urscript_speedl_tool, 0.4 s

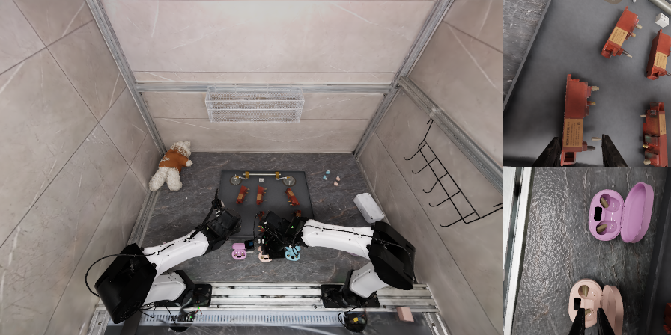R 57 831 263, -40 92 -3, -15 -4 99, 11. L -85 827 383, 12 77 63, 91 -34 24, 36. Camera 902, 1 77 64, 100 -1 0

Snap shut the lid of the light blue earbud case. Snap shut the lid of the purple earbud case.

speedl(in_tool([-0.174, -0.037, -0.105, -0.78, -0.23, 0.17]), a=5) # right
rq_move(26) # right
speedl(in_tool([-0.044, -0.010, -0.060, -0.13, -0.06, 0.96]), a=5) # left
rq_move(150) # left
